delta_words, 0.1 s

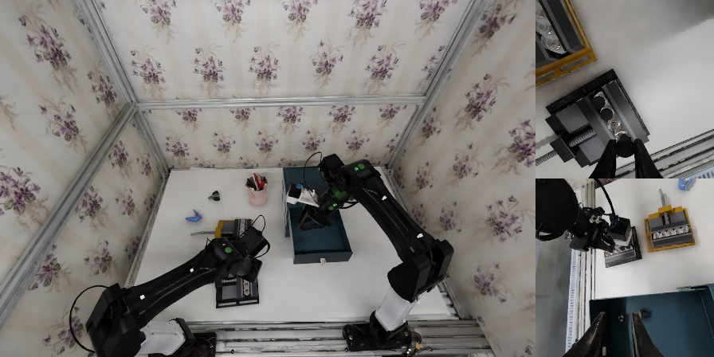R 92 634 378, -64 74 -18, 8 30 95, 24. L -73 786 302, 14 96 25, 92 -4 -40, 15. Camera 904, -1 75 66, 100 2 0

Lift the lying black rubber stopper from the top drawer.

R right 20 down 52 away 13 tipaway 8 ccw 10 tipright 11 open 1 L left 17 down 33 near 7 tipnear 2 ccw 4 tipleft 4 close 15
